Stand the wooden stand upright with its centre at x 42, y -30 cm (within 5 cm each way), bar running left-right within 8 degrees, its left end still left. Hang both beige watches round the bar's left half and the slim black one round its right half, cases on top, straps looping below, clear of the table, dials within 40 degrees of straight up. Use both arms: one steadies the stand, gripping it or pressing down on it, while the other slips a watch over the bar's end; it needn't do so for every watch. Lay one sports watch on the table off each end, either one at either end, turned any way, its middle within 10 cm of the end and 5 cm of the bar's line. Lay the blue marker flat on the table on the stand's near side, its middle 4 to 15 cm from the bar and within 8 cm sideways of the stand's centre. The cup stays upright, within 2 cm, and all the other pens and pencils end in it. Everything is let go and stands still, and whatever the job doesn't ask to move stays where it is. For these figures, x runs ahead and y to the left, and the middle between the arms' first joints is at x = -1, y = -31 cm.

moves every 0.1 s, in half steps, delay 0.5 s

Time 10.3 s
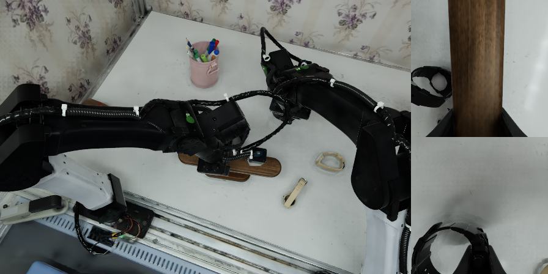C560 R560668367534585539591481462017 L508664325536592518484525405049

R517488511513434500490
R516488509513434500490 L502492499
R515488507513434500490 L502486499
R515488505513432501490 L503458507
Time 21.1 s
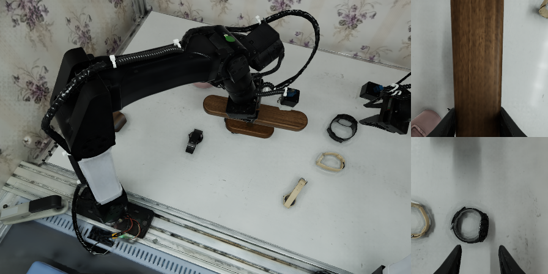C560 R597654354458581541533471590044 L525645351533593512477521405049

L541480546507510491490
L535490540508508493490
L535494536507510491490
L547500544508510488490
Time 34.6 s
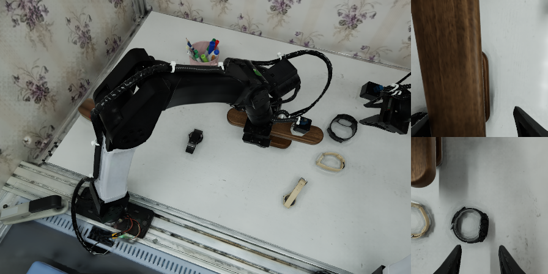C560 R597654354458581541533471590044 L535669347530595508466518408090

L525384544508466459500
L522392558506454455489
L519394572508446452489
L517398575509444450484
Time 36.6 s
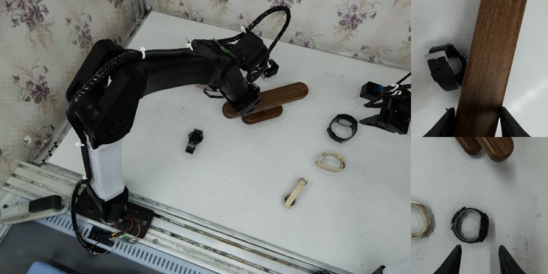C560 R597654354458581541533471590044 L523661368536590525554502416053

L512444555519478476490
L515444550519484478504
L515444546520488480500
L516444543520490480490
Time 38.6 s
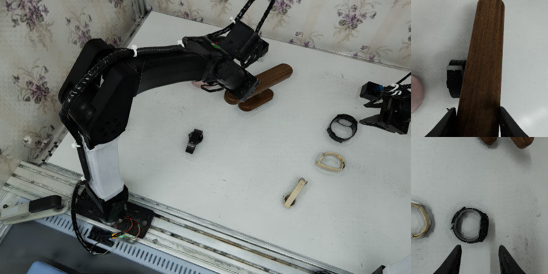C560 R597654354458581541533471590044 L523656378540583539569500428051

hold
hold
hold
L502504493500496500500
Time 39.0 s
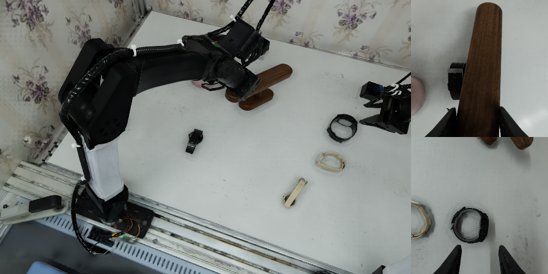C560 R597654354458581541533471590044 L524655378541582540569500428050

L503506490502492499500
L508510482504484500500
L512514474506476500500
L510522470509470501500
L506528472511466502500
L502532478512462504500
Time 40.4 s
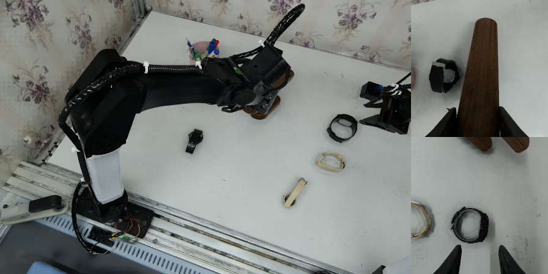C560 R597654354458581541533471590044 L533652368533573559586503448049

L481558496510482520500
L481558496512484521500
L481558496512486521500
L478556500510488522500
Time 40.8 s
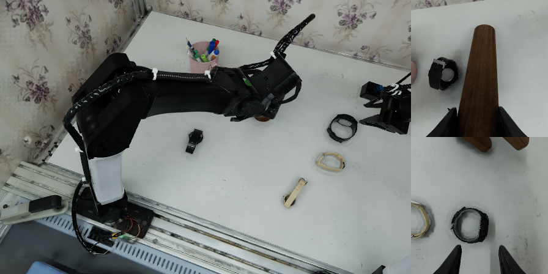C560 R597654354458581541533471590044 L535653366528570566590505457049

L475556503505490519500
L474554505503492520540
L472554504501492521540
L471558502500494522527
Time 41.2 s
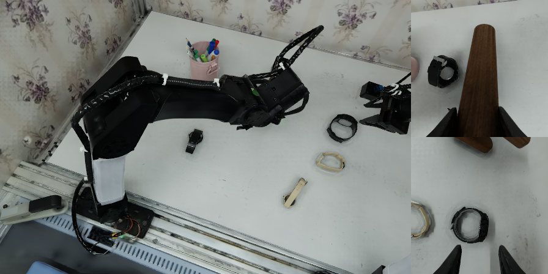C560 R597654354458581541533471590044 L536654365525567570592507461049

L470560501498494522506
L473556497497496520500
L474544495496498517500
L481528494498498511500
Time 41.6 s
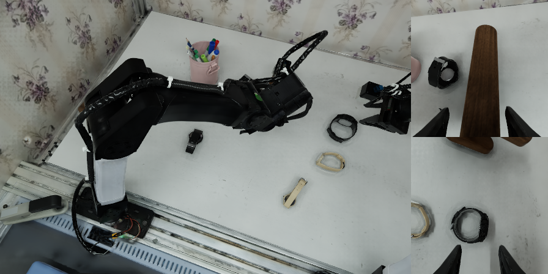C560 R597654354458581541533471590044 L537653365524564573593507463088

L488512496498500507500
L492508497
L492508497
L495506498
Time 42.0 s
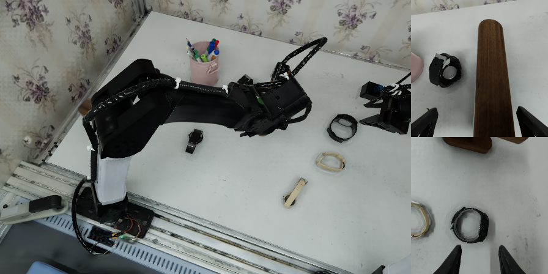C560 R597654354458581541533471590044 L535659366518565573593514465093

L497504499
hold
hold
hold
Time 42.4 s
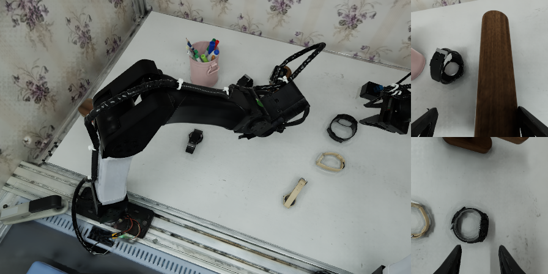C560 R597654354458581541533471590044 L534660366517566573593515465093

L504500499
L506498498
L511498496
L517494494
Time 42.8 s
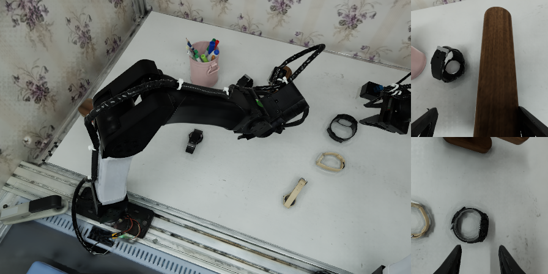C560 R597654354458581541533471590044 L533661365516567573592516465093

L523490493
L529482493502500495500
L529476498503498490500
L525474499503498490500
L518478502503498490500
L517478504503498490500
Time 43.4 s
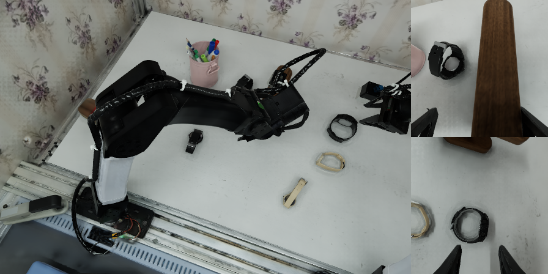C560 R597654354458581541533471590044 L533663364514568572591519464093

L515480505503498490500
L515480505503498490500
L517480504503498490500
L514480503502498493500
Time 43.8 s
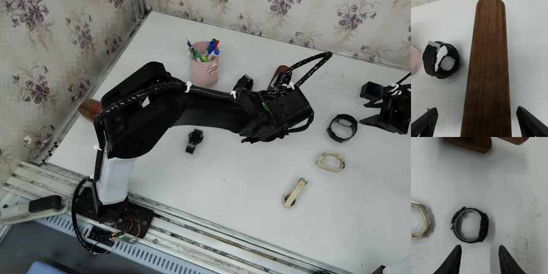C560 R597654354458581541533471590044 L535663363514568572591519464093

L511484502502498493500
L504494500
hold
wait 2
L499476498
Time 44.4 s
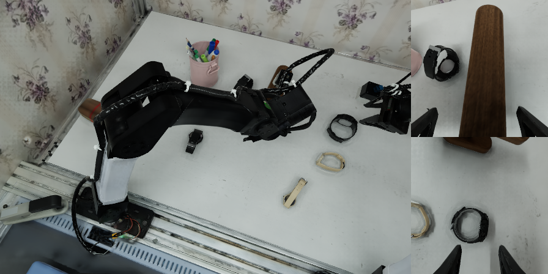C560 R597654354458581541533471590044 L537660364516566573592516465093

L499450498
L499424503
L497406503500502500500
L473432525491516499493
L451460546483528500493
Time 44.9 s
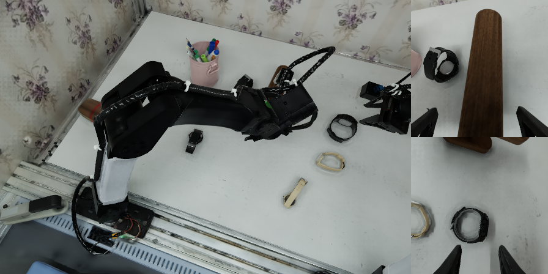C560 R597654354458581541533471590044 L537660364516567573592516465093

L455480540485526499493
L460498547482534498486
L474508540480544497486
L486502526483542494486
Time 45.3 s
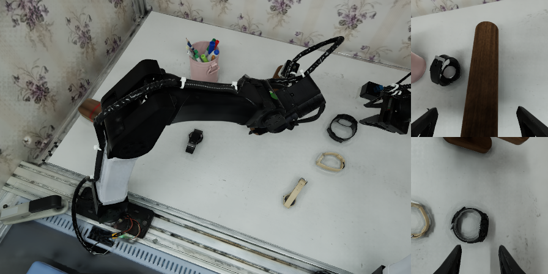C560 R597654354458581541533471590044 L539651364517567572592516464091

L483492534484538491486
L491486527487540488486
L492486524488540490486
L491484522489534489491
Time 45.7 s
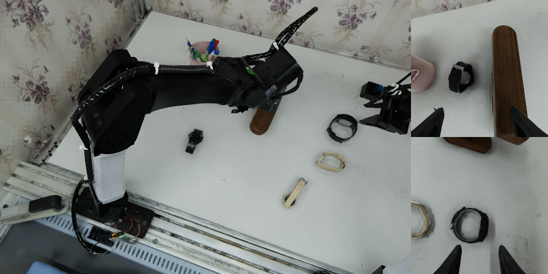C560 R597654354458581541533471590044 L529653373522575563587514453073

L496484517492530490494
L502484510494528489500
L504484509495524491500
L502484510495522491500
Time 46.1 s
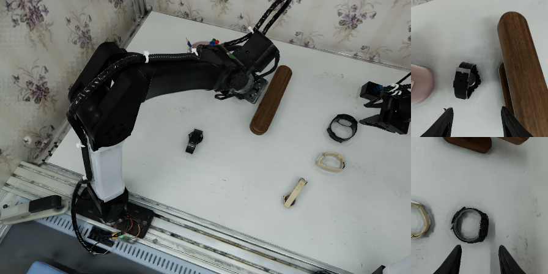C560 R597654354458581541533471590044 L524655380529580552581509442052

L500486513495520493500
L500490513493518494500
L498496511493518494500
L500498506494516496500
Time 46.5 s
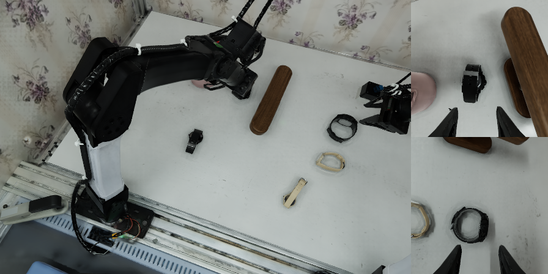C560 R597654354458581541533471590044 L521656383535582545575504434046

L503496501496512495500
L508494499496510495500
L508492499498508494500
L507490502498508494500
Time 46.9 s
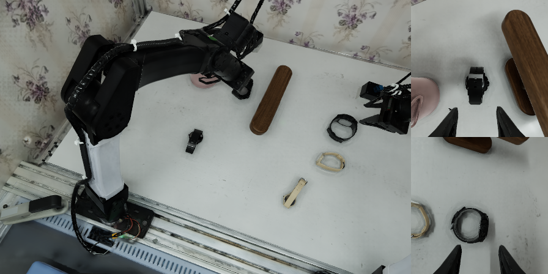C560 R597654354458581541533471590044 L520655386538582542572502430046

L507492502498508494500
L505492502499506496500
L503494501
hold
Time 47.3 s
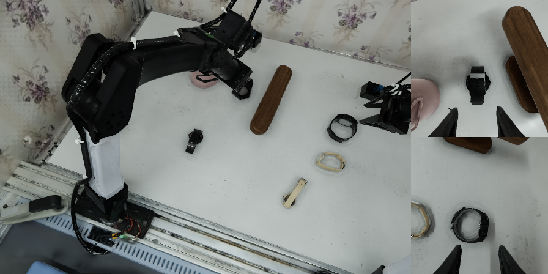C560 R597654354458581541533471590044 L519655386539583541570502429046

hold
hold
hold
hold
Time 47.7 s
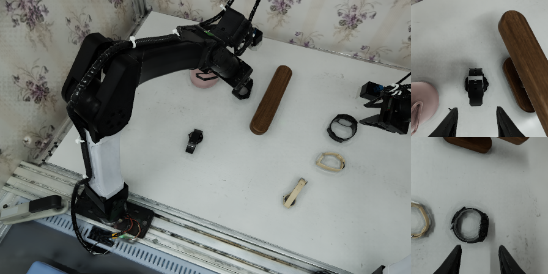C560 R597654354458581541533471590044 L520654386542582539568500427046

L504514509
L506526515
L510538522
L516536524
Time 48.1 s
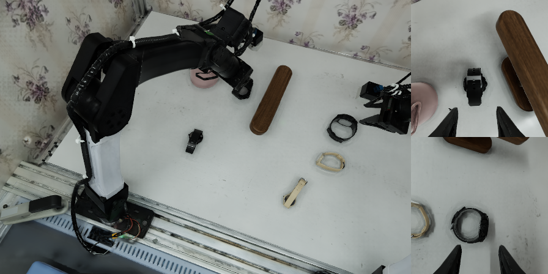C560 R597654354458581541533471590044 L520654385542582538568499426046

L517526523505500496500
L519516521506500493500
L520506520508500493500
L520504518506500493500
L517506517507500495500
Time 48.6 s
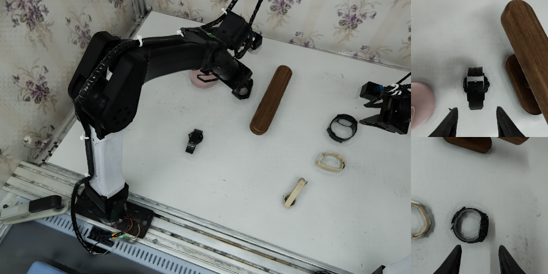C560 R597654354458581541533471590044 L521662387540584536568499427046

L516504513505500496500
L516502513505500496500
L516502513505500496500
L515500511505500496500
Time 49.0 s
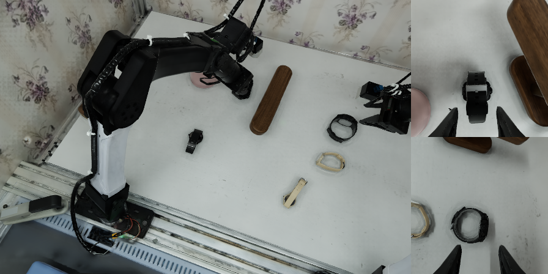C560 R597654354458581541533471590044 L522665389541584537568499427046

L512498508505500496500
L509494507505500496500
L509492507505500496500
L508494505505500496495
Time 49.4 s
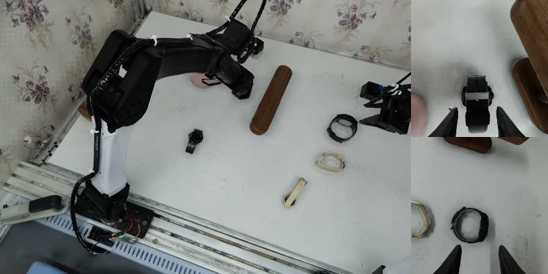C560 R597654354458581541533471590044 L523666390541584537568499427046

L508494505505500496495
L508494503503500497492
L505498502502500499492
L502500499502500499492
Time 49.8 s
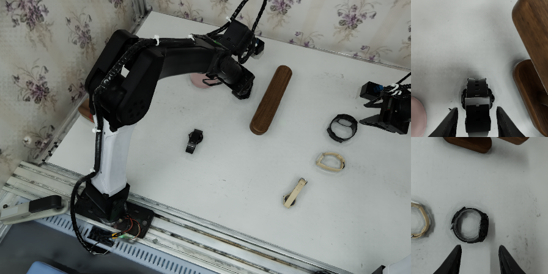C560 R597654354458581541533471590044 L524667391541584537568499427046

L502500499500500500492
L501500497500500500492
L499502498500500500492
L499502498500500500492
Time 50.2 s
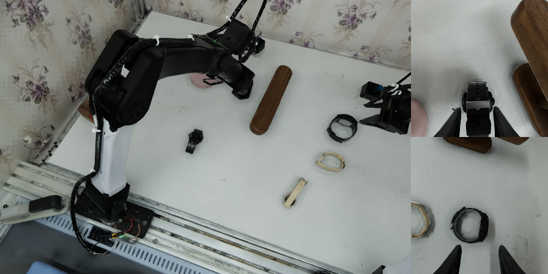C560 R597654354458581541533471590044 L524666391542582538568500427035

L497502499500498500492
L497504497498500501492
L497504497498500501495
L497504497498500501495
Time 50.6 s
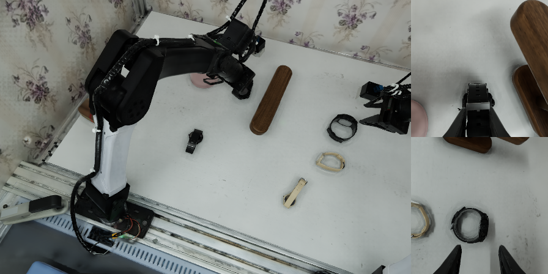C560 R597654354458581541533471590044 L525666392542582539568500427024

L499502496500500500506
L499502496
L499504496
hold
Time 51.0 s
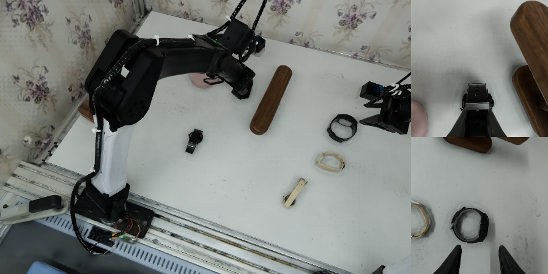C560 R597654354458581541533471590044 L525666392542582539568500427022

hold
hold
hold
hold
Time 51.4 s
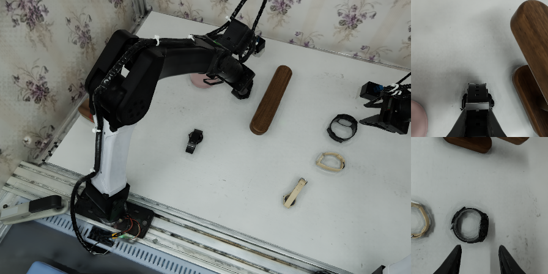C560 R597654354458581542533471590044 L525666392543582539568500427022

hold
hold
hold
hold
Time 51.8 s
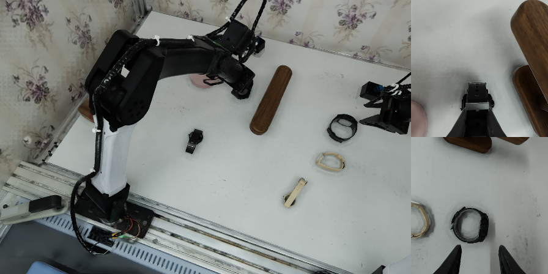C560 R597654354458581542533471590044 L525666392542582539568500427022

hold
L497484499
L497470499
L476460492
L455452487500502500500
L431456481
L416464482504504499500
L420472485505506496500
L430478486505510496500
L442478488507512495500
L454476492508512493500
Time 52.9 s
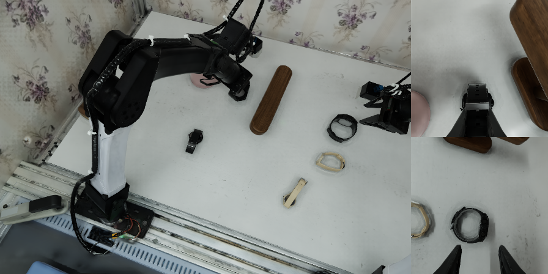C560 R597654354458581542533471590044 L516663388540584537569499427022

L464472496508510493500
L480472503510510492500
L489480506510508492500
L495490504509508495500
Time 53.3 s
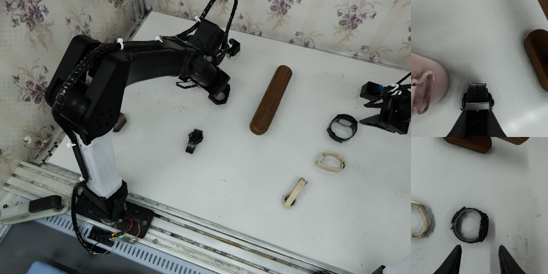C560 R597654354458581542533471590044 L502664384539585535569498427022

L499492509511508494500
L505488513510506492500
L509488518512504491500
L508492516511504494500
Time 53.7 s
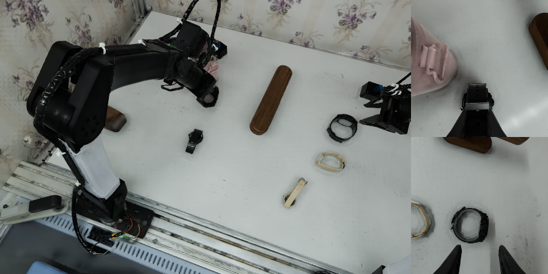C560 R597654354458581542533471590044 L497664382540585534567498426022

L506494515509504495500
L506496515509504495500
L505498513507502495500
L505498513507502495500
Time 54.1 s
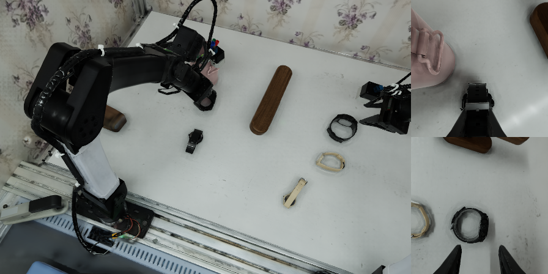C560 R597654354458581542533471590044 L496666381541584534566498425022

L502496512506502498500
L502496512
L502496510
L502496510
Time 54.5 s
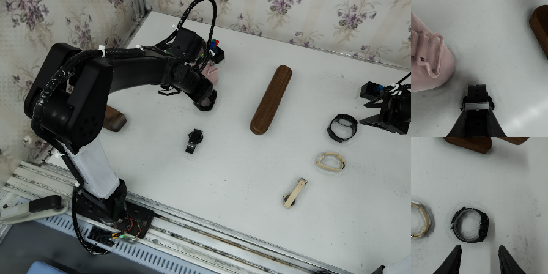C560 R597654354458581542533471590044 L497666382543583535566498425022

L502496510
L501498508
L502498506
L504498505
